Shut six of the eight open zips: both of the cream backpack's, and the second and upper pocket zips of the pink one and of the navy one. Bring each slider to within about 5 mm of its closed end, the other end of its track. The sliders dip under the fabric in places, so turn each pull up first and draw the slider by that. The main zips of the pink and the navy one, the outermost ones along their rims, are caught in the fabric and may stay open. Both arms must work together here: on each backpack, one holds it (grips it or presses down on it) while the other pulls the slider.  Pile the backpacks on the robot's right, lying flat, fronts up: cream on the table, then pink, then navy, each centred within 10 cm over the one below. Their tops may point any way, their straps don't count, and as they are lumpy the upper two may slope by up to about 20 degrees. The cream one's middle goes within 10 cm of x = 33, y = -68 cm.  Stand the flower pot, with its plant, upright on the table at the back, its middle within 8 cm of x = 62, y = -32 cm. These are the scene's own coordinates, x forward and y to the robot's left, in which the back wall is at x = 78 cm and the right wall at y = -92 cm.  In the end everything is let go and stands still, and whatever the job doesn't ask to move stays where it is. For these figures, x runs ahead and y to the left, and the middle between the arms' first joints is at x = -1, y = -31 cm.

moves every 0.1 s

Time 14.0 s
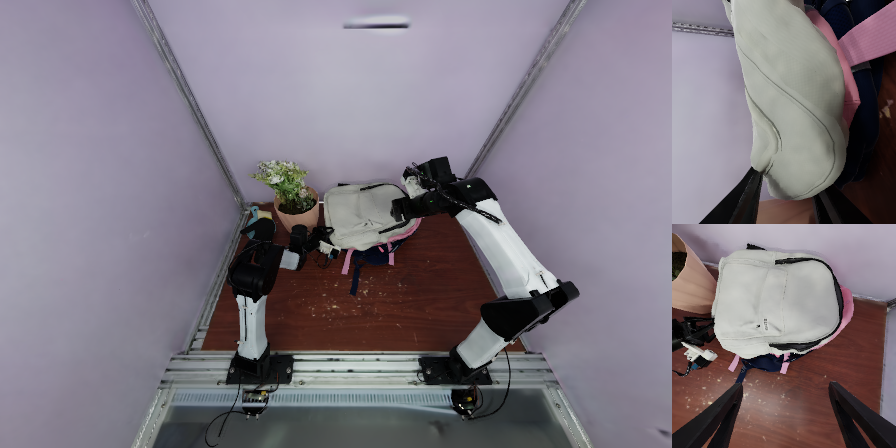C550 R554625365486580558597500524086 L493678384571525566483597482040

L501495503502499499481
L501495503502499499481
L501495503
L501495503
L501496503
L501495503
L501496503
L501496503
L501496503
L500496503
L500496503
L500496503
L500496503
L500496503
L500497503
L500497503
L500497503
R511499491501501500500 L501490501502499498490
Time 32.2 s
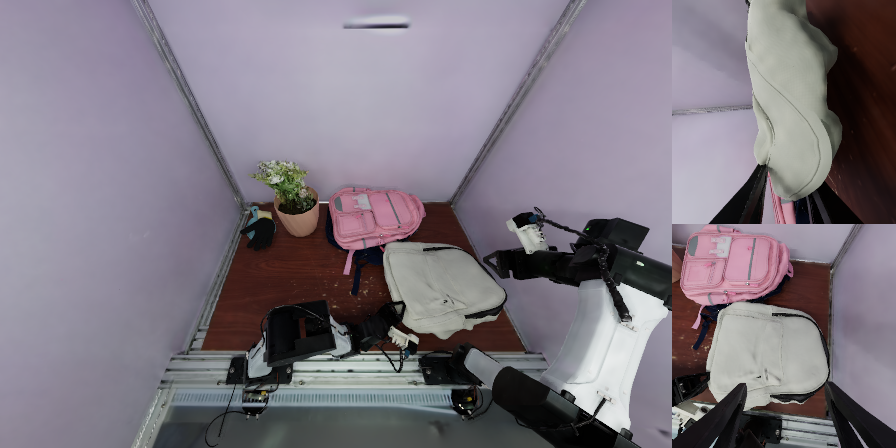C550 R608624318490579561598498518075 L554680305578523559481597488032

R475548488488449493490 L487534498495499513490
R473546486490446491485 L487533498495499513490
R471545485492444491490 L488533498495499513490
R470544483492443491485 L488533498495499513490
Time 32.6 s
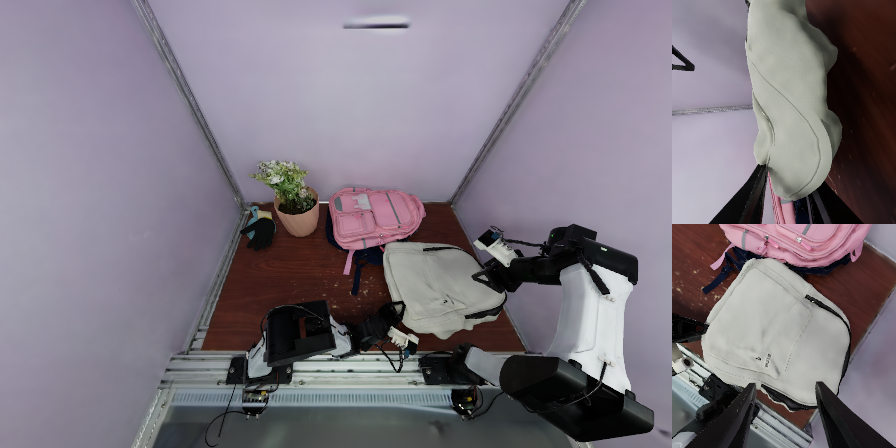C550 R601640316471587540577496564056 L554680305578523559481597488032

R473544483491444491490 L488533499495499513490
R477545481488445491485 L488533498495499513490
R479546480485446491489 L488532498495499513490
R482546479485448491486 L488533498495499513490
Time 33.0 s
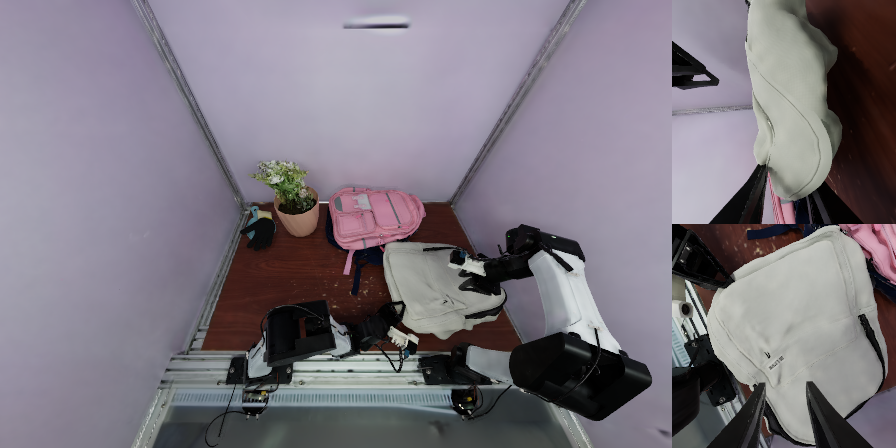C550 R593655313464593511531501595037 L554680305578523559481597488032

R485546478486451492491 L488532498495499513490
R491543481491467494495 L488532498495499513490
R495539484495481496500 L488532498495499513490
R499524489498492498500 L488532498495499513490
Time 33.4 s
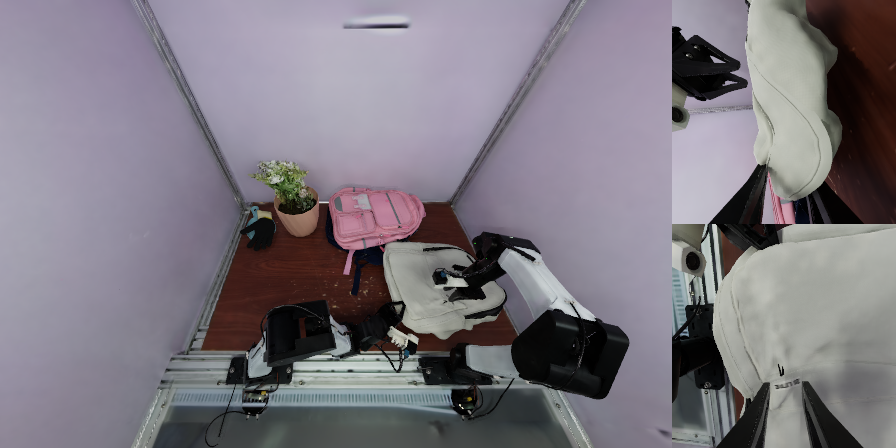C550 R589669309468594490499510599030 L554680305578523558481597487032

R500510494499496499500 L488532498495499513490
R501500497 L488532499495499513490
R499498494 L488532498495499513490
R499497492497498500500 L488532498495499513490
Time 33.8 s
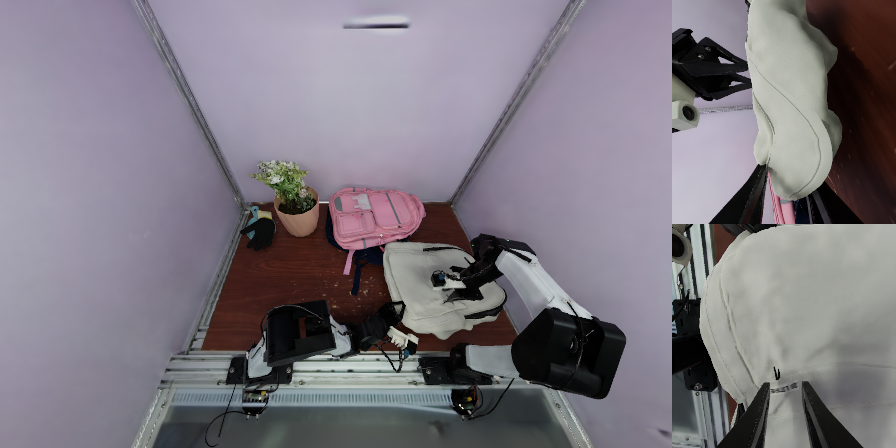C550 R589671310470595492498508600030 L554680305578523558481597487032

R498497491497498500500 L488532498495499513490
R498497490497498501500 L488531498495499513490
R498497490497498501500 L488531498495499513490
R498497490497499501500 L488531498495499512490
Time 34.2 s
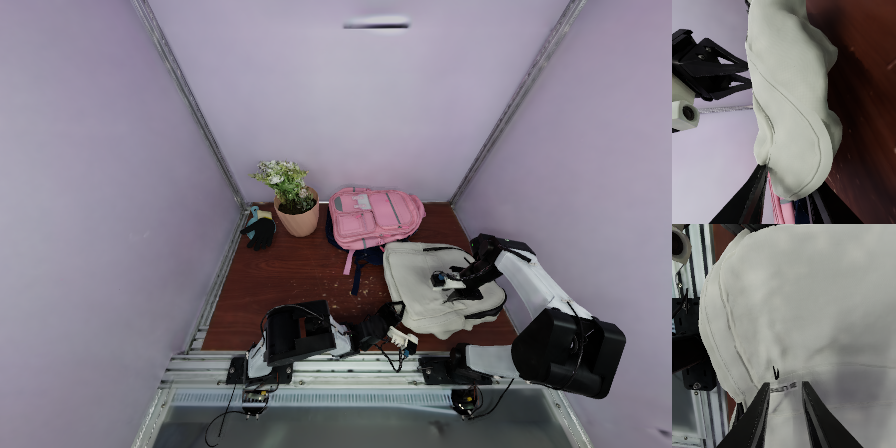C550 R589672310470595492497507600030 L553680305578523558481597487032

R498497490496499501500 L489531498495499512490
R498497490496499501500 L489531498495499512490
R498497490496499501500 L489531498495499512490
R498497490496499501500 L489531498495499512490
R498497490496499501500 L489531498495499512490
R498497490496499501500 L489531498495499512490
R498497491497499501500 L489531498495499512490
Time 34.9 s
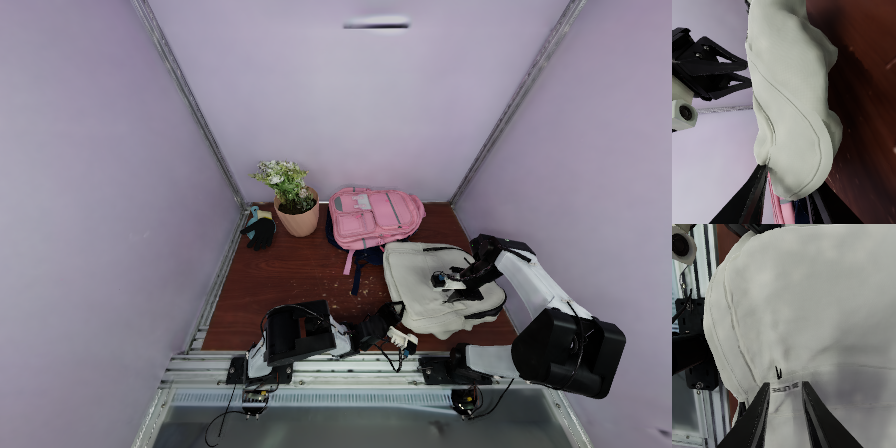C550 R589671309470595490496509600030 L553680305578523558480597487032

R499497493 L489530498495499512490
R500498496 L489530498495499512490
R500498498 L489530498495499512490
R500498498 L489530498495499512490
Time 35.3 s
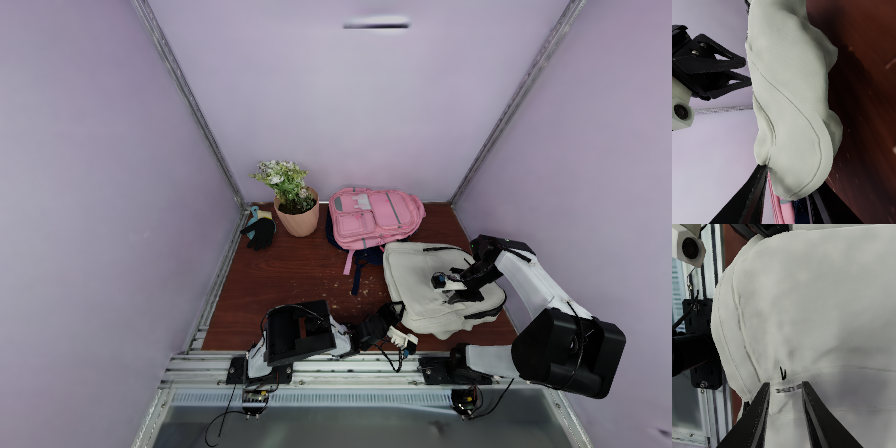C550 R589671308469595489495510599030 L553681305578523558480597487032

R500498499 L489530498495499512490
R500498499 L489530498495499512490
L489530498495498512490
L489530498495499512490
L489530498495499512490
R499505498 L489530498495498512490
R498513497 L489530498495498512490
R498513498 L489530498495499512490
R498515501 L489530498495499512490
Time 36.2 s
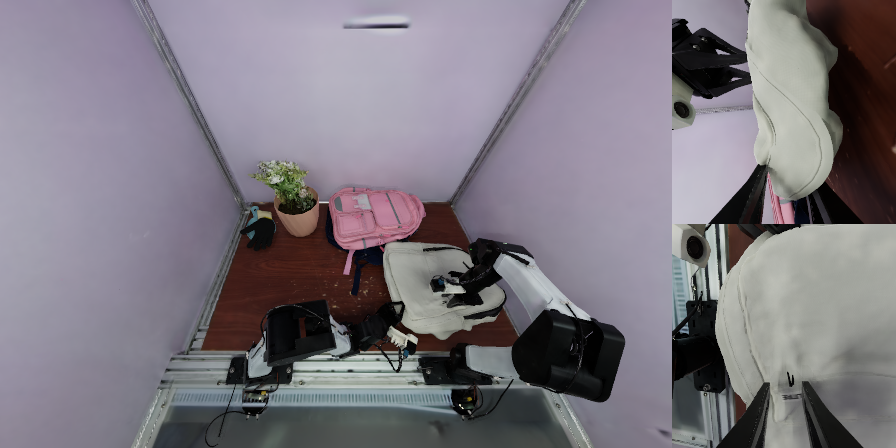C550 R588673306469594487495512599030 L553681305578523558480597487032

R499514505503501499500 L489530498495498512490
R498515504 L489530498495498512490
R499511504503501499500 L489529498495498512490
R499510505503502499500 L489529499495498512490
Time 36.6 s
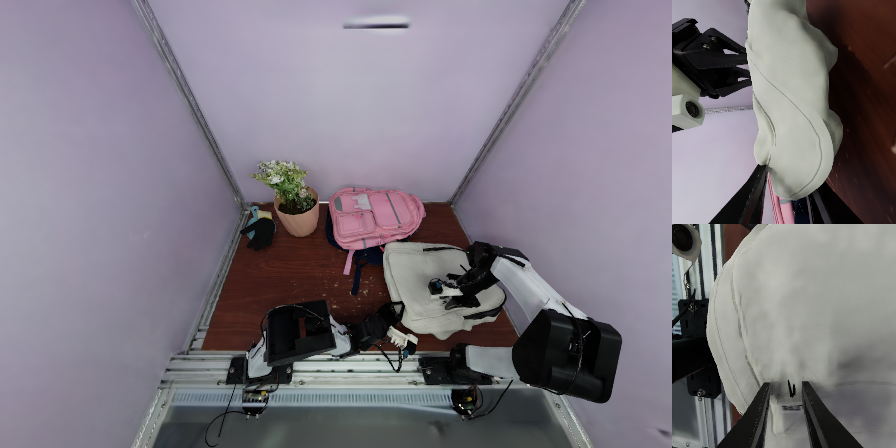C550 R588677305469594488495511599030 L553681305578524558480597487032

R499510505 L489529499495498512490
R499512504 L489529498495498512490
R499512504 L489529498495498512490
R499511504 L489529498495498512490
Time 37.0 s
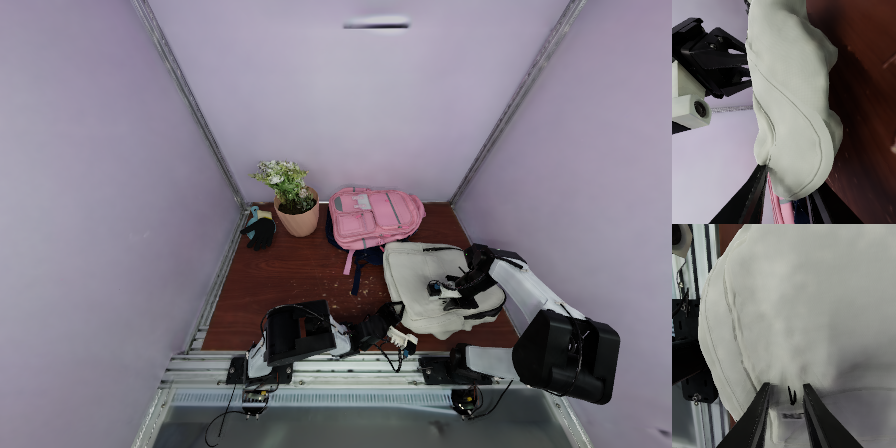C550 R587679305469594488495511599030 L553681305578524558480597487032

R499508505 L489529498495498512490
R499508505 L489529498495498511490
R499507505 L490528499495498511490
R499507505 L490528499495499511490
R499507505 L490528499496499511490
R500507505 L490528499496498511490
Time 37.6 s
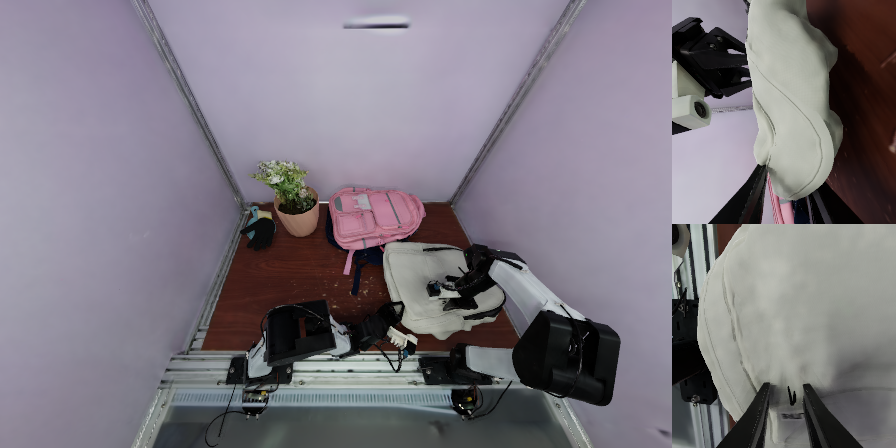C550 R587679305470595489496510599030 L553681305578524558479597487032

R500507505 L490527499496498511490
R500506505 L490527499495498511490
R500506505 L490527499495498511490
R500506505 L490527499496498511490
R500506504 L490527499496499511490
R500506505 L490526499496499510490
R500505505 L490526498496499510490
R500505505 L490526499496498511490
R500505504 L491526499496499510490
R500505504 L490526499496499510490
R500505505 L490526499496499510490
R500505504 L490526498496499510490
R500505504 L491525499496499510490
R500505504 L491525499496498510490
R500505504 L491525499496498510490
R500505505 L491525499496499510490
R500504505 L491525499496499510490
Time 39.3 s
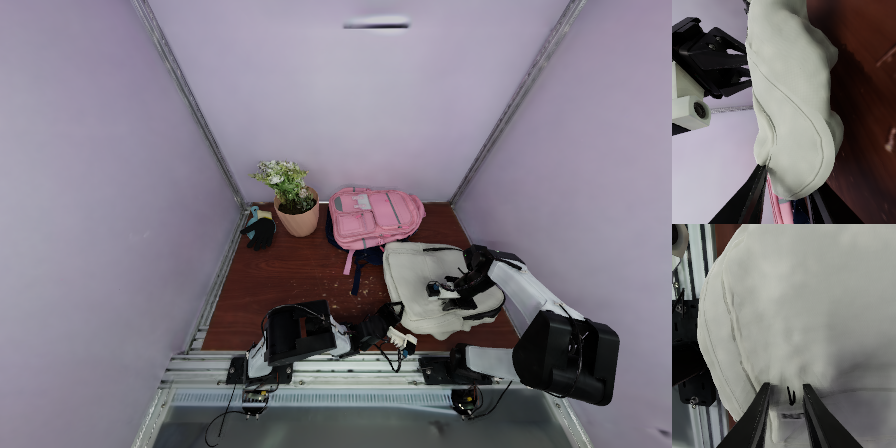C550 R587680305470595489496510599030 L553682305577525558479597487033

R500504504 L491525498496499510490
R500504504 L491524499496498510490
R500504504 L491525499496498510490
R500504504 L491524499496499510490
R501503504501500500495 L491524499496499510490
R501503504501500500495 L491524499496499510490
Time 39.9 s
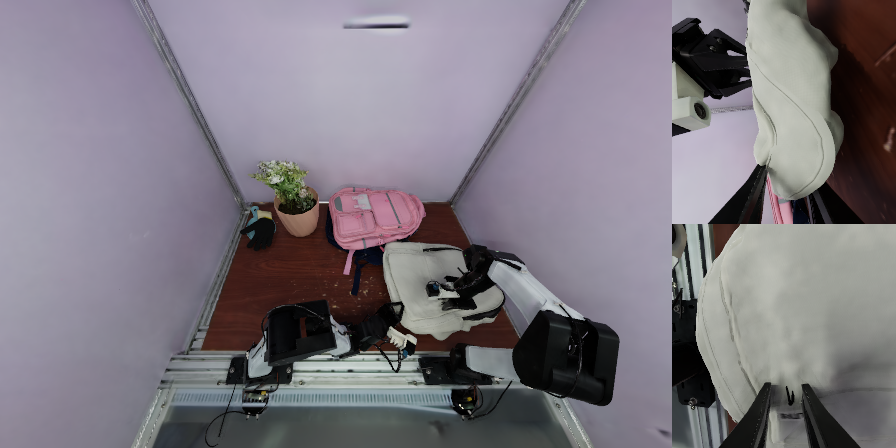C550 R587680305470595490496510599027 L553682305577525558478597487033

R501503503500500500490 L491524499496499510490
R500503502500500500490 L491524499496499510490
R500503501499500500491 L491524499496499510490
R500502498 L491523499496499509490
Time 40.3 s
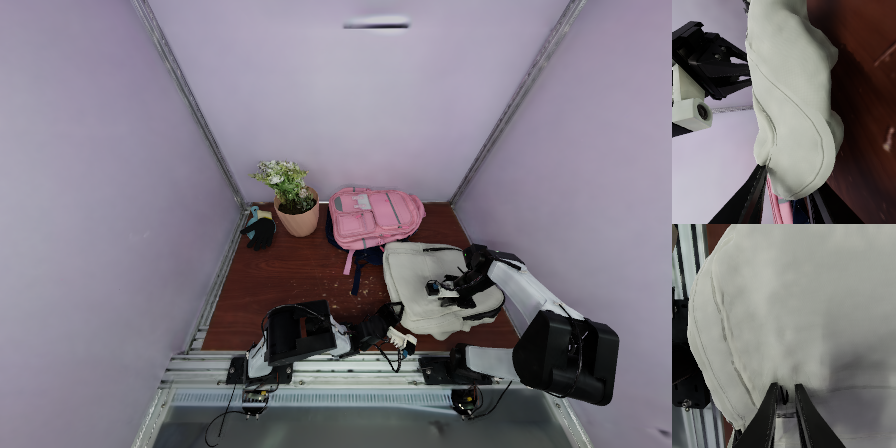C550 R587680307470595492497508600014 L553682305577525558478597487033

R500502498 L492522499496499509490
R500502497 L492522499496499509490
R500502497 L492521499496499509490
R500502497 L492522499496499509490
R500502497498500500495 L493521499496499509490
R500502497498500500495 L493521499496499509490
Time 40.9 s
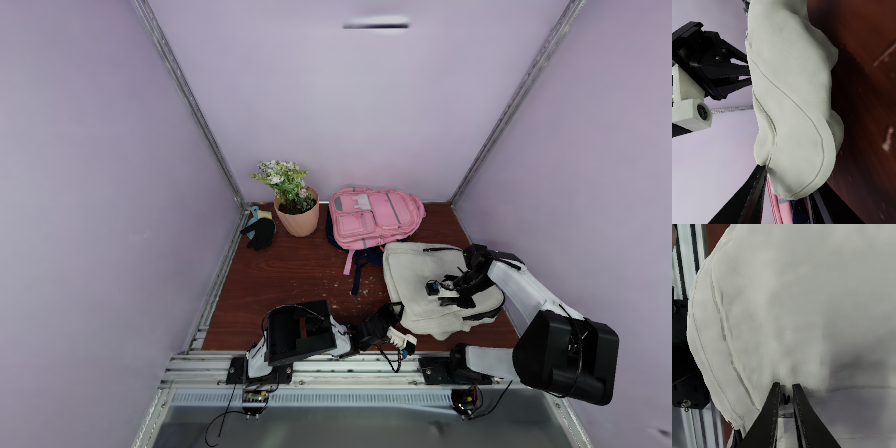C550 R587680307470595492496508600010 L553682305577525558478597487033

R500502497498500500495 L492521499496499509490
R500502497497500500495 L492522499496499509490
R500502497497500500495 L492522499496499509490
R501502497498500500495 L493521499496499509490
R501502497498500500505 L492521499496499509490
